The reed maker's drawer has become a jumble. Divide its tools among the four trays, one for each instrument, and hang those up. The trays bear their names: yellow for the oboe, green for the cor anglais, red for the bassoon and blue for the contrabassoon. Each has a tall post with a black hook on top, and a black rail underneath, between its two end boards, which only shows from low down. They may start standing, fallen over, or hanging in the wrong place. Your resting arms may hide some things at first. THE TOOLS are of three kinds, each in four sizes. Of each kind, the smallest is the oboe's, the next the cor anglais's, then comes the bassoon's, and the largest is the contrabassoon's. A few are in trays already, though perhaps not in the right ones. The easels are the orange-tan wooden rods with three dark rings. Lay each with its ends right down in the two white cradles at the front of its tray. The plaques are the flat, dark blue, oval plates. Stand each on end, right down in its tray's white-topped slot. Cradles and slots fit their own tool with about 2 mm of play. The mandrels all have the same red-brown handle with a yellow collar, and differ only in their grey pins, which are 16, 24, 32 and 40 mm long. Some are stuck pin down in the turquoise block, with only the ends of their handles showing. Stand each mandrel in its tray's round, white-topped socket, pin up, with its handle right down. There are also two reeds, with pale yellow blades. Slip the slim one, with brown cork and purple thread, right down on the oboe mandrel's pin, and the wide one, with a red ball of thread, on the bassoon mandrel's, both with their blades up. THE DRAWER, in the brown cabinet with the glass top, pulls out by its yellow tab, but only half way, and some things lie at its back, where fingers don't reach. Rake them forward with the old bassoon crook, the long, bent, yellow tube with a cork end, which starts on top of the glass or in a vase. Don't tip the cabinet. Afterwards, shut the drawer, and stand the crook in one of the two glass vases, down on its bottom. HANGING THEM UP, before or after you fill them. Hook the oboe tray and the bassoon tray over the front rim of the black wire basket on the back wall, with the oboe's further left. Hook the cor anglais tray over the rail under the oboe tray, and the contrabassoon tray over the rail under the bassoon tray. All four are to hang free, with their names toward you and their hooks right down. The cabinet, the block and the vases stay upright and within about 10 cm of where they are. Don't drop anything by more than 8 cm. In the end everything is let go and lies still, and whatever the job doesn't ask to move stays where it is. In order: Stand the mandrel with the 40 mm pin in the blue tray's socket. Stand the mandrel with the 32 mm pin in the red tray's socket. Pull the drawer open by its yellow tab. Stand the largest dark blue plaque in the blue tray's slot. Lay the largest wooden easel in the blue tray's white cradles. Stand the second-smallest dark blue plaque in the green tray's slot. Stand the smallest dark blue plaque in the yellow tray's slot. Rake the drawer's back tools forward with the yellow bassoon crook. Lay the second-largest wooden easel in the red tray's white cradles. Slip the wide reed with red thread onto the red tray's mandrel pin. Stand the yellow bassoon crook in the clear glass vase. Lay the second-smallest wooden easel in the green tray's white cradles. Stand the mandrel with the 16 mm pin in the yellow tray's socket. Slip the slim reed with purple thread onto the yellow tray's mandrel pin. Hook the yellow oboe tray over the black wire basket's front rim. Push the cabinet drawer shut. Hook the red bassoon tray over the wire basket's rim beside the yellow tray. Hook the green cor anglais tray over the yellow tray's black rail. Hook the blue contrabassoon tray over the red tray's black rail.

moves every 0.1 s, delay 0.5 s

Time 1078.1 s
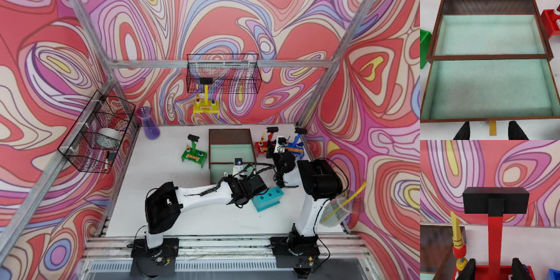C550 R585687406495503600600499505034 L527688347504563578600497498033

L501541492495499503500
L500540493496499503500
L500538494496499503500
L500534495496499503500
L500528496497500503500
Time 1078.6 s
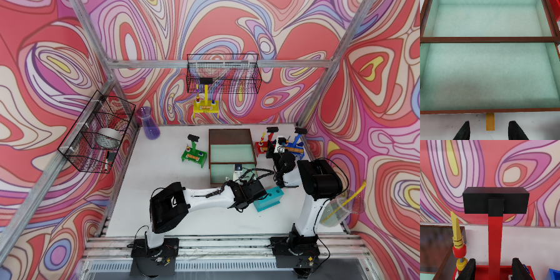C550 R585687406495503600600499505034 L528697345504566575600497498033

L499526495497500503500
L498525495497500504500
L498526495497499504500
L497528495497499504500
L496529495497499505500
